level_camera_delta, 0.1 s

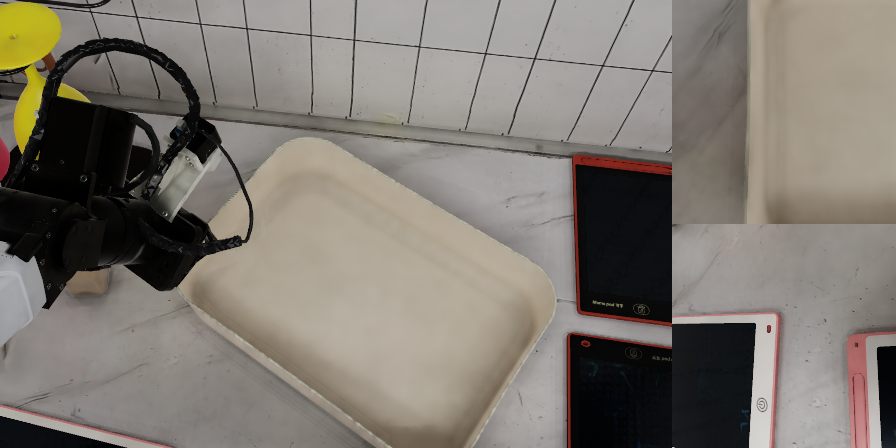R -42 635 59, -39 73 55, 82 55 -14, 35. L -141 633 359, 34 82 45, 81 -1 -59, 40. Camera 766, 1 86 51, 100 -1 0

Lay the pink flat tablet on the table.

R499495500501500502501 L499501502500500501501
